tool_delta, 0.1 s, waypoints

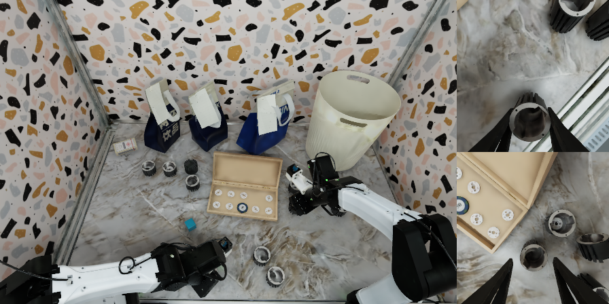R 251 804 443, -20 91 36, 84 -3 54, 64. L -41 824 216, 30 93 22, 67 -4 -74, 50. Camera 868, 1 78 63, 100 -2 0

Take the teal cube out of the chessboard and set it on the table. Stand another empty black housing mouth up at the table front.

R500500500499500499501 L511499496502505501486
